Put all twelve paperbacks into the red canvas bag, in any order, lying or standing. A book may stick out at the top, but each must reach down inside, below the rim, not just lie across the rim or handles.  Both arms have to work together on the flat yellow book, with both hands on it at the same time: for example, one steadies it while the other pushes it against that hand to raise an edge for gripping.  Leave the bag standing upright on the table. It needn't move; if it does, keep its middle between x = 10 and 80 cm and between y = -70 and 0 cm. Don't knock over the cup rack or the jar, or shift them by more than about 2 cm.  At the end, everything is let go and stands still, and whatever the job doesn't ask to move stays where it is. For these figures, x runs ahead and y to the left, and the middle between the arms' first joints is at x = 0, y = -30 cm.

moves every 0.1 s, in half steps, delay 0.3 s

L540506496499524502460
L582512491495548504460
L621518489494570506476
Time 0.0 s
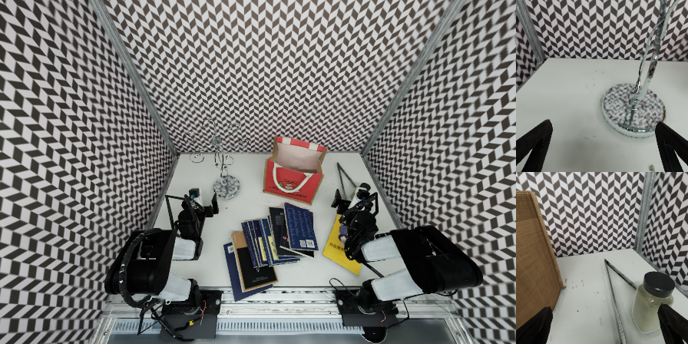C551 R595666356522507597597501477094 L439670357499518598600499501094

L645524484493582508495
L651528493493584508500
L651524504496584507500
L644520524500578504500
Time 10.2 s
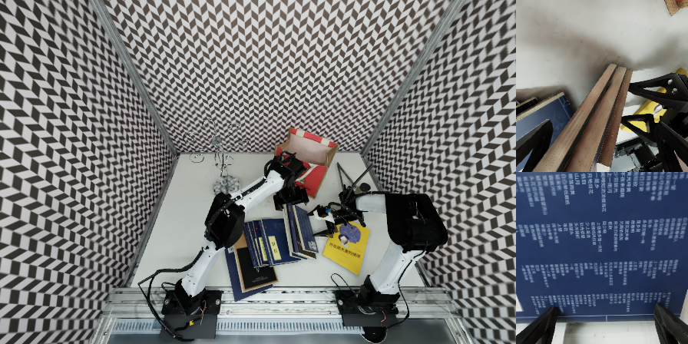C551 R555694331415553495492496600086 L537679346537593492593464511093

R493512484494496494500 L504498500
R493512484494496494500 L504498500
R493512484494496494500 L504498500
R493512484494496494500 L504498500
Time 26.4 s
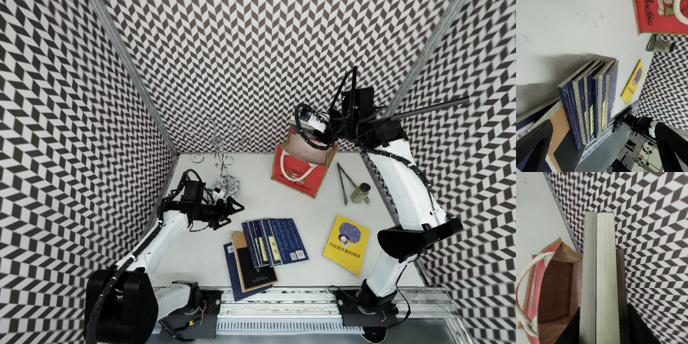C551 R547601383467554578538432563034 L477663330575562522560422518093

R504494498
hold
hold
hold
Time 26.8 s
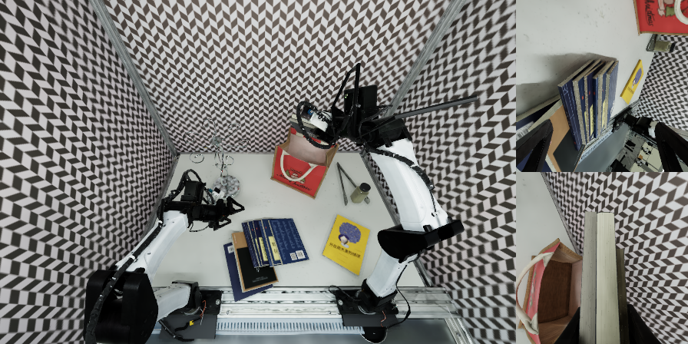C551 R548599383467553578539432562034 L477663330575563523560422519093

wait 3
R495510513499494506490
R492522525498490511490
R495552536490492517490
R492582544480492521490
R491608542473492521490
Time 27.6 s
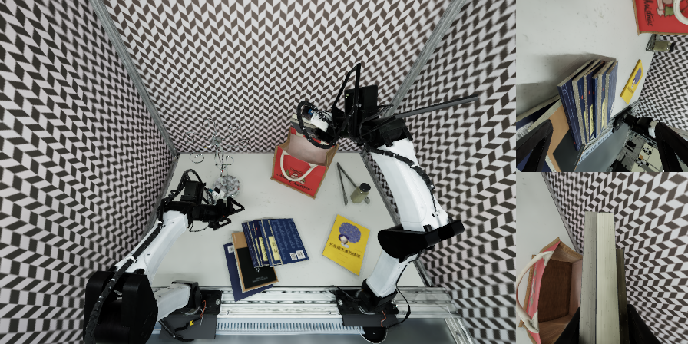C551 R548599383467553578539432562034 L477663330575562523560422518093

R489616538468492523490
R488616532468490523490
R486610531469490524490
R487608529474490524490
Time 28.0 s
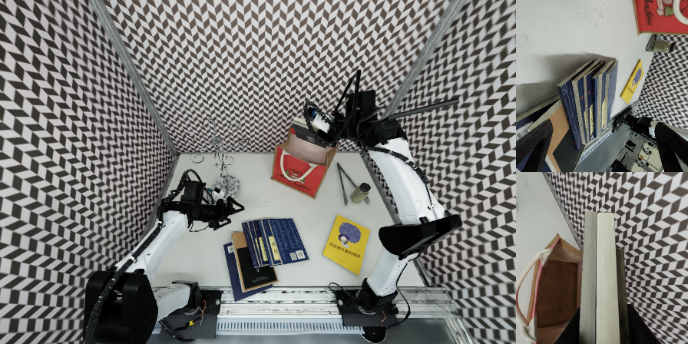C551 R551609388463557574544441567034 L477663330575562523560422518093

R485608528475492522490
R487610529478492522490
R486610531480492518490
R484608530479490515490
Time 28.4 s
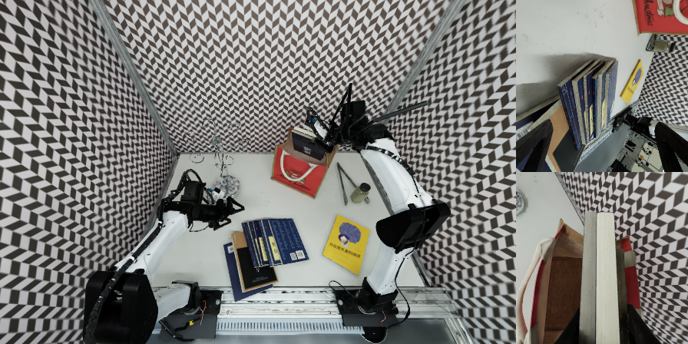C551 R553624393459563566549454574034 L477663330575562523560422518093

R484606527479490515490
R481592519480490514490
R478576510481492512490
R478550498487492511490
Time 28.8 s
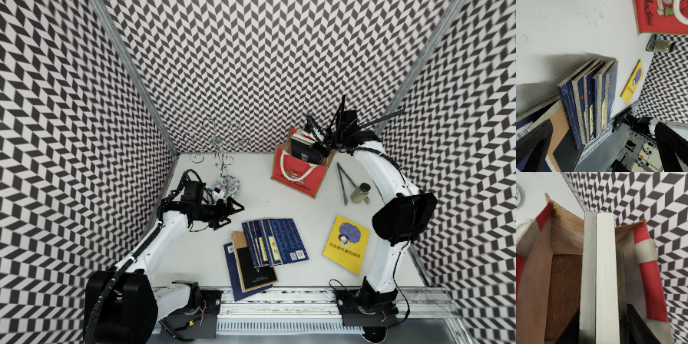C551 R555639399457566561552463577034 L477663330575562523560422518093

R477530491488492512490
R478516487491490511490
R478516487491490511490
R479516485491490511490
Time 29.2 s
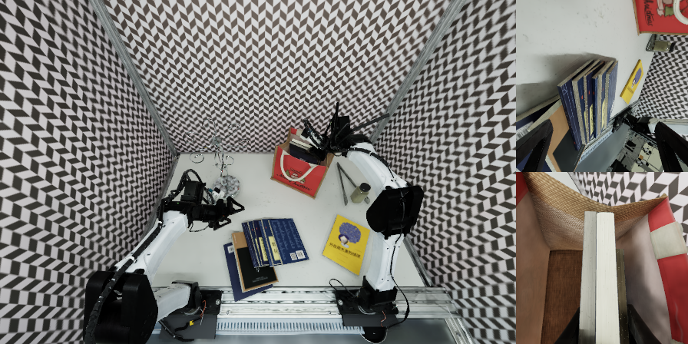C551 R555648403457569558553467579034 L477663330575562523560422518093

R479516485491490511490
R480518486490492508490
R486518489491494507490
R492520490493496503490
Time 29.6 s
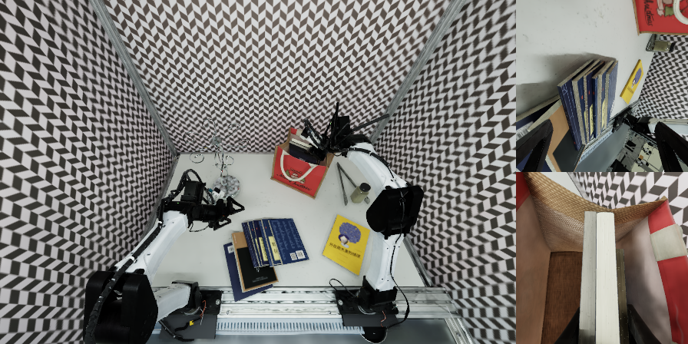C551 R554648403455568557552468579034 L477663330575562523560422518093

R495518492495498501490
R499514495
R499506497
hold
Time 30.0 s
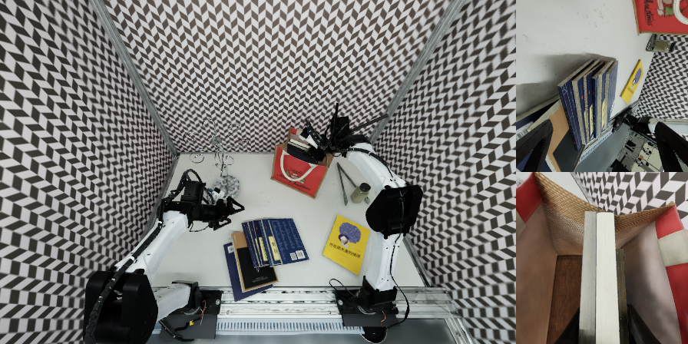C551 R553649402451568555551471581034 L477663330575562523560422518093

hold
R501500498498500499514
R501500498498500499513
R501500498498500499511
R508514491493502496500
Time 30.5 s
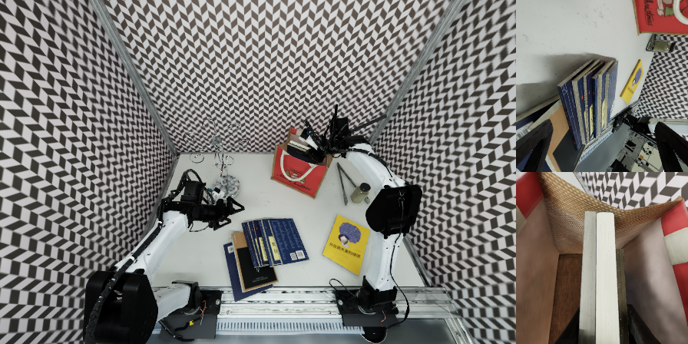C551 R552650401451568554551472581034 L477663330575562523560422518093

R510524487489504496500
R509526485487504495500
R513504463483504494500
R518480443476504493500
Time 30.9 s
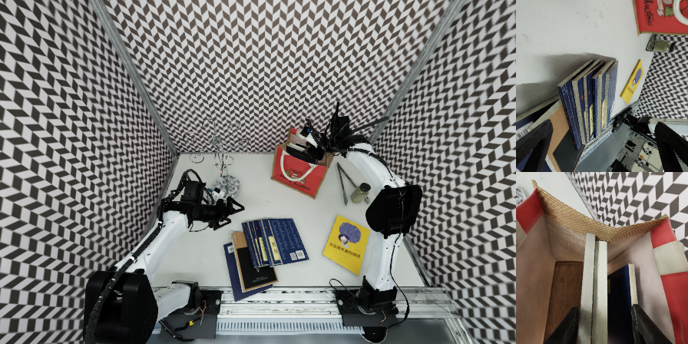C551 R551647403448564557550469581046 L477663330575562523560422518093

R521430426481500493500
R520382416490496494500
R520378386494480494500
R521404356493466491500
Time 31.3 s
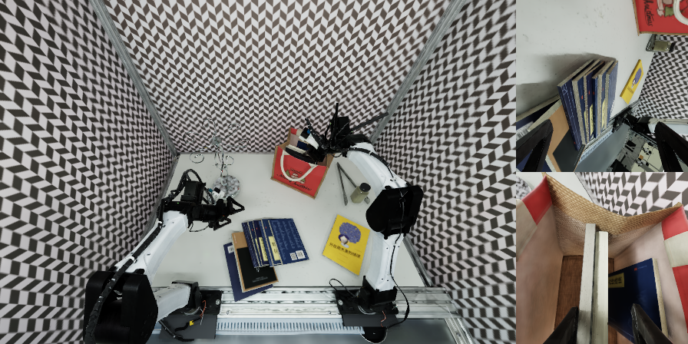C551 R552647399449569552550475583046 L477663330575562523560422518093

R521474333485452491500
R514524329480442490500
R511576334476438490500
R508600344476438493500
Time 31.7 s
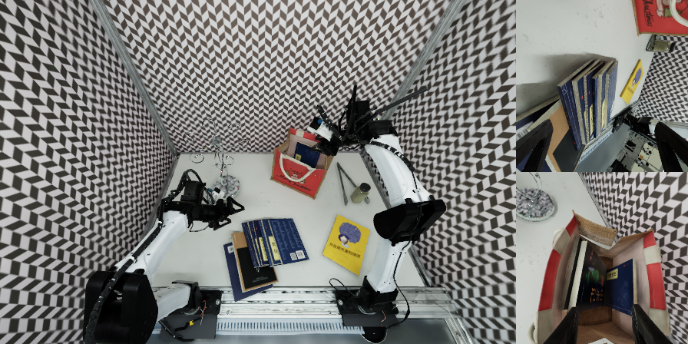C551 R555625385447568551542470585046 L477663330575562523560422518093

R505616356476440497500 L499500502501502498500
R505620368479440499500 L501498503
R501624382481444505500 L503512502503506495500
R500630388481446508500 L508526502502510492500
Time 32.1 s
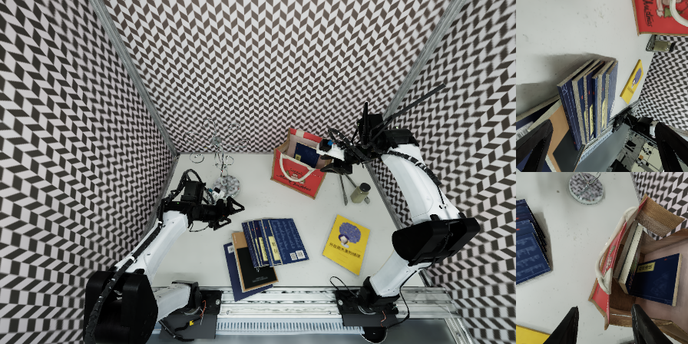C551 R558633361440575529517476596046 L477663330575562523560422518093

R492634397483450513500 L509540501501512491500
R486634407485454517500 L509546501496512491500
R471634420486460524500 L509540501497512489500
R462638431484466530500 L506534501499512490500
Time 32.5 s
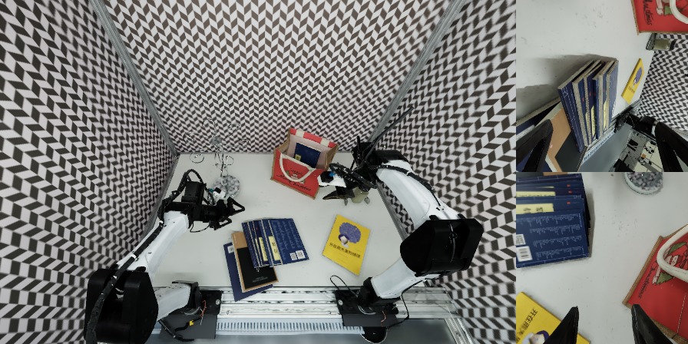C551 R560653344436577505491487599046 L477665330576562522560421516093

R446636442481476535500 L504530500497508489500
R434628447479482539500 L504526498496506491500
R432596450479490534500 L502516497495504492500
R440572452478494529500 L501506498497502493500
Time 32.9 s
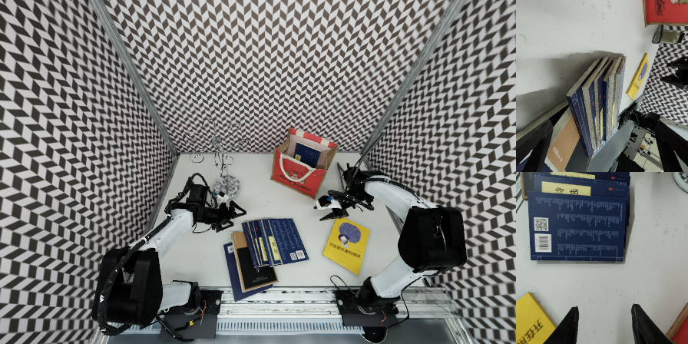C551 R557675332430571488475492596046 L478672330578561516559420514093

R463538464480498521500 L501502498497502493500
R479520473483500513500 L501502498497502493500
R489508475481502508500 L501502498497502493500
R494506471480502507500 L501502498497500493500
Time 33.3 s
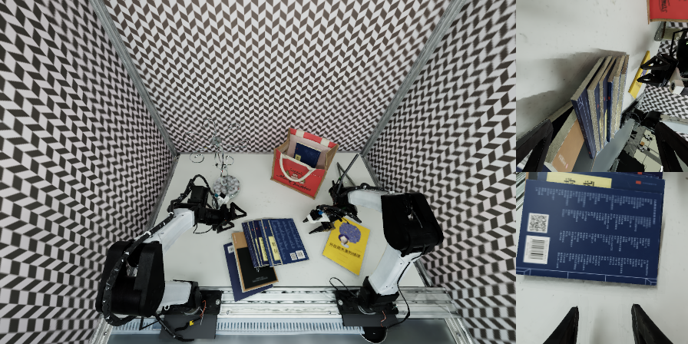C551 R549690326423560478468494595046 L478675330579560515558420514093

R495508466478502505500
R495508466476502504500
R498508468480502502500
R498504476483500501500
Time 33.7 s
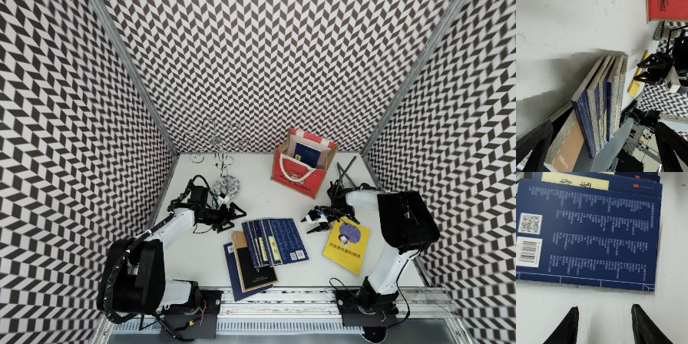C551 R547691327421558479469491595046 L478675330580559514557419514093

R499500483488500500500
R500498493494500499500
R499500497
hold
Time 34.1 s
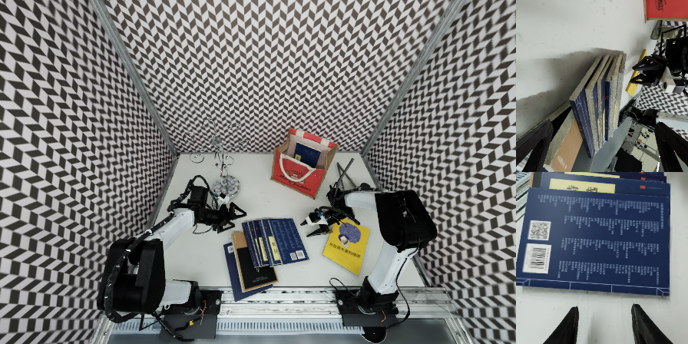C551 R547692324420555475469498595046 L479675330581557514556418514093

hold
hold
hold
R488514504503502499539 L535520507498510496500
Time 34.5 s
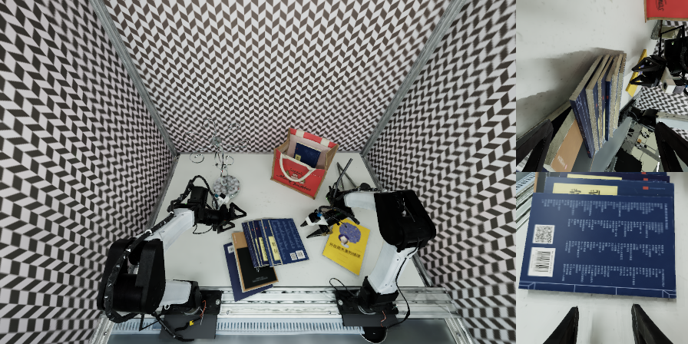C551 R547692323420554474469500595046 L479675330581557514556418514093

R474528505504502500539 L571538514498522492500
R463524499504502500520 L593550509495526490500
R459516499 L596542507495526490500
R464506502 L571508514500516493500
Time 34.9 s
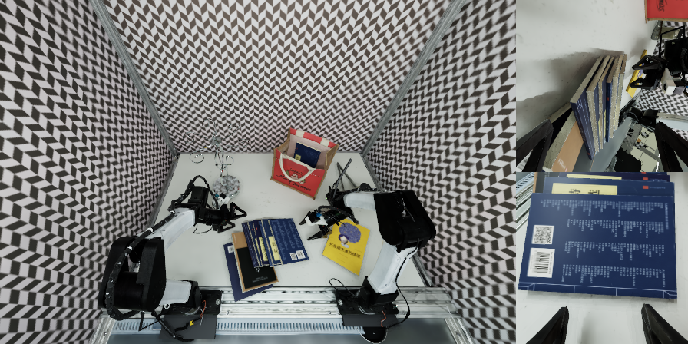C551 R546693322420554474469501595074 L480677330581557511556418515093

R470498508507504504500 L553492513499510497500
R473496507508502502500 L535474512496502500500
R473496507508500502500 L523470512493498500500
R464498502508500502500 L519472511489496510500
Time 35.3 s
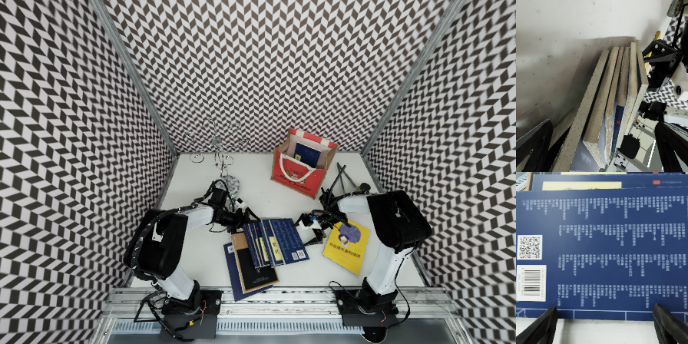C551 R540696320420554473470503595084 L493686328583556497556418513093

R457498498508500502500 L520472510486494520500
R455498494506500501500 L523476509486496531500
R457500490506498501500 L521482508484494542500
R463502492506498501500 L523490504485496549500
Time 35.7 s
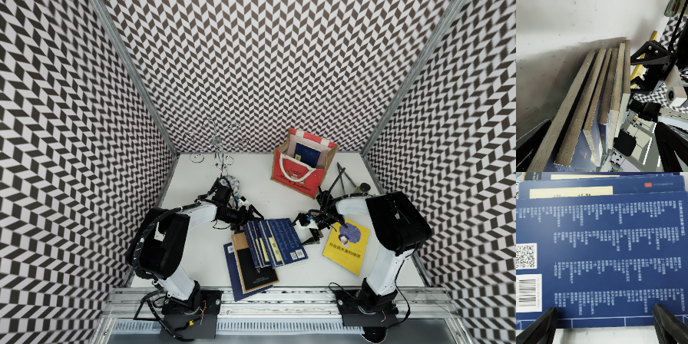C551 R537695320420554475471502596084 L496684330583556494556419516093

R470506491505496499500 L527496502486496555500
R480508490505496499500 L529506494484498558500
R487510490507496497500 L530510485484498558500
R499512495507496497500 L535508488484498551500
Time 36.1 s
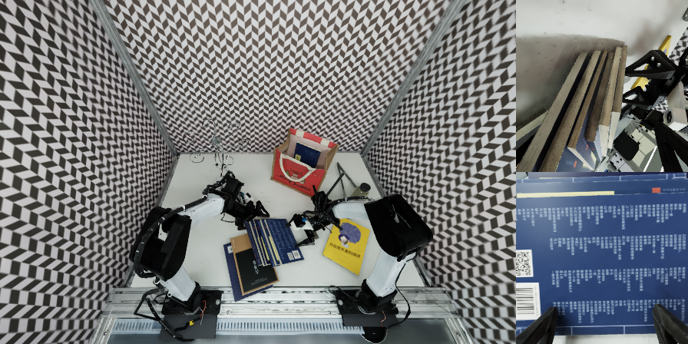C551 R531694319419553475471501596084 L501681331571570491570431521093

R505512499506496494500 L540508491486496543500
R507514497506496494500 L530500497491494527500
R507514497506496494500 L519494500496494514500
R504514498506496494500 L511488502500496507500
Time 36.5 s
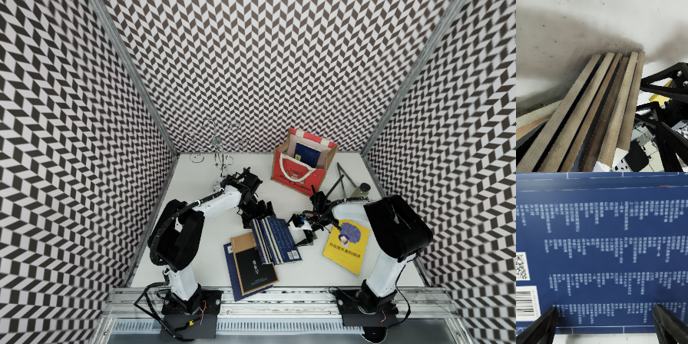C551 R530693318418551475471501596084 L506684330550585484586455524093

R504514498506496494500 L512486503
R504514498506496494500 L512486503
R504514498506496494500 L512486503
R504514498506496494500 L512488503
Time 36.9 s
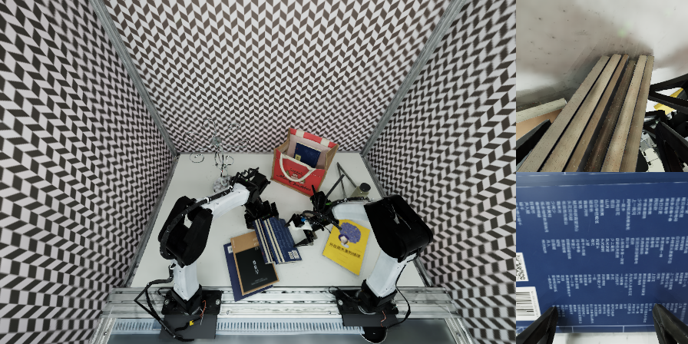C551 R530693318418551475471501596084 L508685330543588482589463527093

R504514498506496494500 L510490503
R504514498506496494500 L506496501
R504514498506496494500
R504514498506496494500
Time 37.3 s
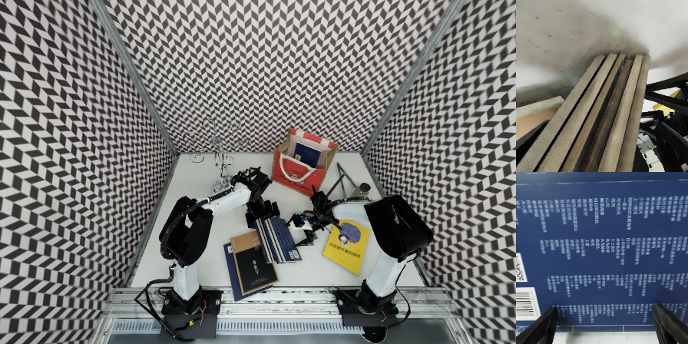C551 R530693318418551475471501596084 L509684330542589482589464527093

R504514498506496494500
R504514498506496494500
R511510493504494493509 L504500493498500499460
R519508488502492492509 L507500485498498499460
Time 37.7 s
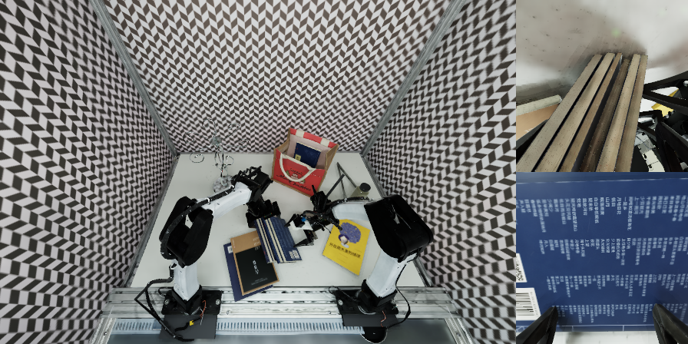C551 R531693318418551475471501596084 L509684330542589483589464527093

R539498493498494492505 L507498488499498497460
R555482502496496495500 L489512484497498505460
R560468513 L481518481495500509460
R561456523 L479518480495500509460
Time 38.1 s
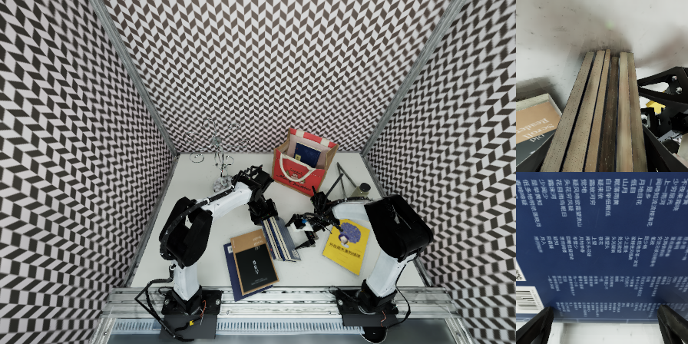C551 R532694317420553473468500595092 L512681331545588484588460527054

R552452522501502503500 L479518480495500509460
R548452522 L479518480495500509490
R530466520501504503500 L479518480492500509490
R514476523503506502500 L478518478491500511490
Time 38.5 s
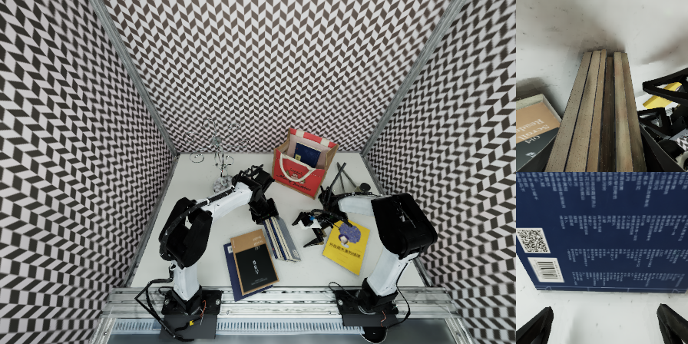C551 R540691319421555471467501594093 L513681331546588485587459527051

R507460527512516503500 L483490471488498509490
R507436539522526506500 L484462465487494506490
R512398549539538509500 L492418458489490496490
R516372559550544514500 L500376453490486485490
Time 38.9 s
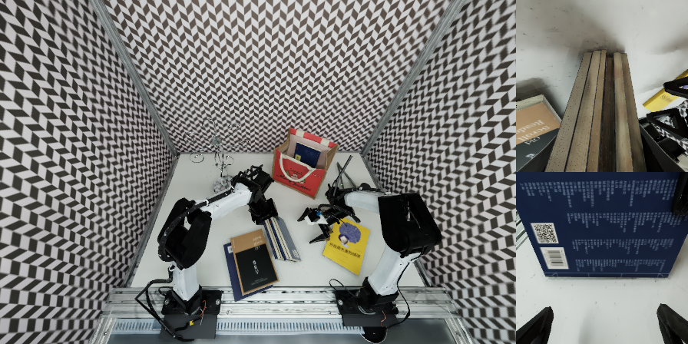C551 R545687321421555473468501595093 L513681331546587485587458526050

R520354561559548519500 L509330458496482467490
R518344560560546524500 L524292472504476446490
R519334546563540531500 L526270483511472427490
R520326537567536536500 L526262480512470414490
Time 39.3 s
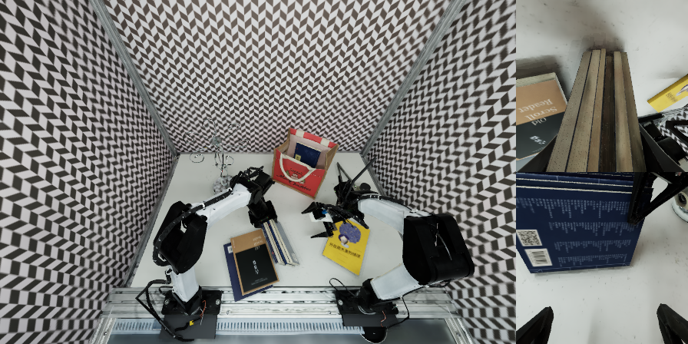C551 R547674325418557495481482597093 L510677326542589483588465532050

R517320515571524540500 L512278479512472407490
R513316494575514543500 L499290486516472403490
R501328459573500546500 L491312492520476405490
R494344429571490545500 L489320498525480408490
